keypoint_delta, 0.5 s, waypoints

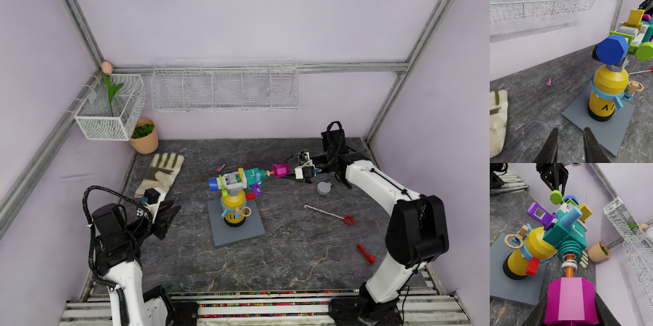R 119 615 475, -98 22 -2, -17 -70 69, 42. L -213 649 361, 56 29 77, 81 1 -59, 23. Camera 878, 0 77 63, 100 0 0

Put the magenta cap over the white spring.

R491499497493472529507531471 L500500500497500502504500497
